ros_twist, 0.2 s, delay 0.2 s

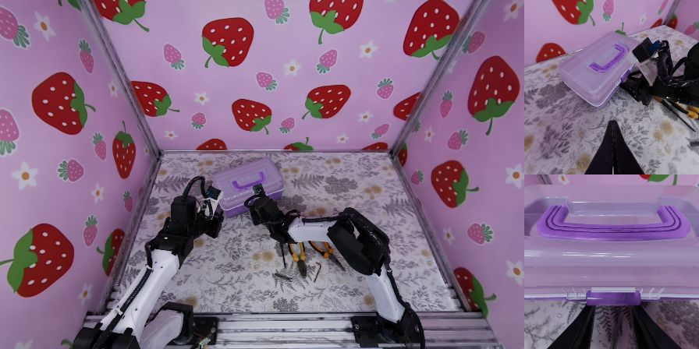R 414 86 55, 79 35 -51, 40 -92 0, 45. L 309 205 167, 71 -41 -57, -50 -87 0, 0. Camera -117 65 880, 64 0 -77, -1 -100 -1

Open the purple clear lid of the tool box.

right_twist: {linear: {x: -0.016, y: -0.073, z: -0.001}, angular: {x: 0.00, y: -0.02, z: -0.37}}
right_gripper: {position: 0.032}
left_twist: {linear: {x: 0.038, y: -0.073, z: -0.057}, angular: {x: -0.12, y: -0.19, z: -0.01}}
left_gripper: {position: 0.000}
